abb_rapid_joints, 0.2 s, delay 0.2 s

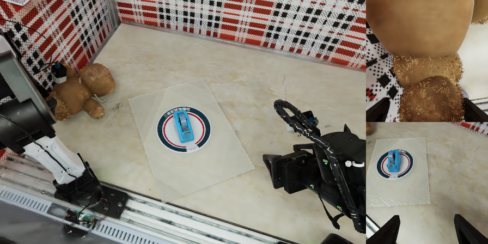R joints 55 39 44 -47 15 12, 170 -144 208, 62 42 -66, 57 -82 1, 73. L joints 52 87 66 -61 0 76, 181 536 112, 8 12 -99, -40 -91 -14, 93. Camera -125 -3 708, 52 16 -84, 29 -96 0
T_ROB_R: MoveAbsJ [54.8,38.9,43.8,-47.1,15.1,12.0], vmax, fine, tool0;
T_ROB_R: g_MoveTo 73.2;
T_ROB_L: MoveAbsJ [52.3,87.3,66.3,-60.6,0.2,76.2], vmax, fine, tool0;
T_ROB_L: g_MoveTo 92.6;

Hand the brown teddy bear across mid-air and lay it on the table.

T_ROB_R: g_MoveTo 74.2;
T_ROB_L: MoveAbsJ [52.5,88.5,62.8,-56.2,0.5,76.8], vmax, fine, tool0;
